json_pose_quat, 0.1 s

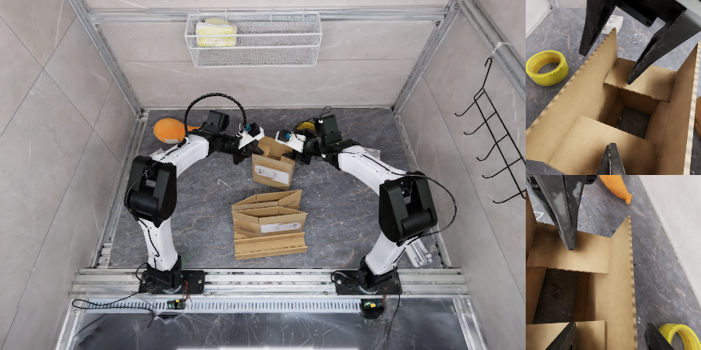R 414 -65 161, 45 66 -60, 89 -27 37, 56. L 402 32 150, 10 -86 -50, -99 -12 0, 0. Camera -150 13 922, 51 1 -86, 0 -100 -1
{"right": {"position": [0.414, -0.065, 0.161], "rotation": [0.106, -0.671, -0.593, -0.433], "gripper": 0.056}, "left": {"position": [0.402, 0.032, 0.150], "rotation": [0.334, 0.647, -0.575, 0.374], "gripper": 0.000}}

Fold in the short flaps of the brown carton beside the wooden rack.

{"right": {"gripper": 0.052}, "left": {"position": [0.401, 0.033, 0.147], "rotation": [0.331, 0.656, -0.571, 0.367]}}
